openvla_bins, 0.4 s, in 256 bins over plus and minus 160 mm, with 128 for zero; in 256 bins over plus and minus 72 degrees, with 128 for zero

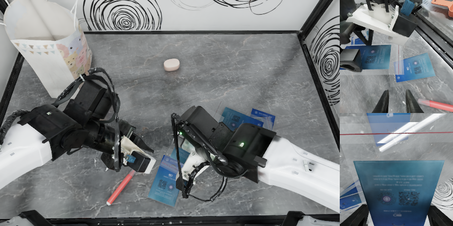R 67 74 620, -18 0 98, -86 -49 -15, 79. L -57 100 571, 71 40 57, -45 89 -6, 24. Camera 721, 1 -47 -88

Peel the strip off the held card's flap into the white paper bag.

128 128 129 128 128 128 178 128 128 128 128 128 128 66
